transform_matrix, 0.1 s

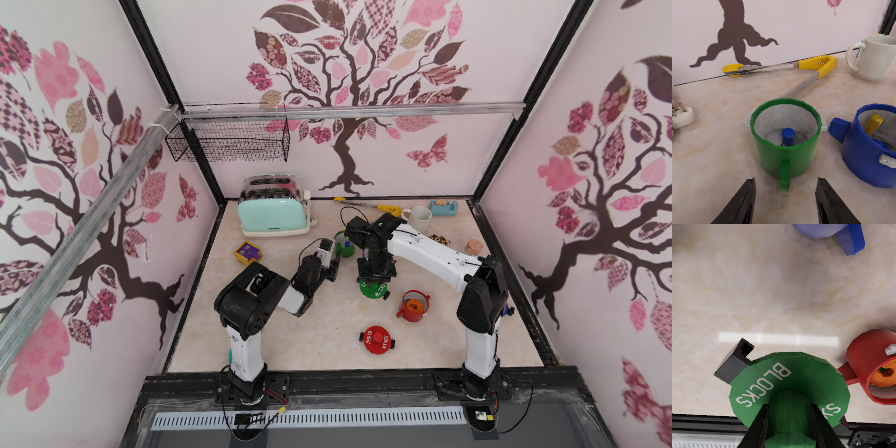R 251 -45 144, -3 0 -100, 5 -100 0, 28. L 392 75 82, 84 -45 -29, -47 -88 0, 41. Camera -139 68 879, 65 0 -76, -2 -100 -1
right matrix: 0.998 0.055 -0.030 0.251 0.055 -0.998 -0.001 -0.045 -0.030 -0.001 -1.000 0.144; gripper: 0.028
left matrix: 0.252 -0.475 0.843 0.392 -0.139 -0.880 -0.454 0.075 0.958 -0.003 -0.287 0.082; gripper: 0.041

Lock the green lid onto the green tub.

right gripper: 0.000
left matrix: 0.253 -0.475 0.843 0.393 -0.138 -0.880 -0.454 0.075 0.958 -0.002 -0.288 0.080
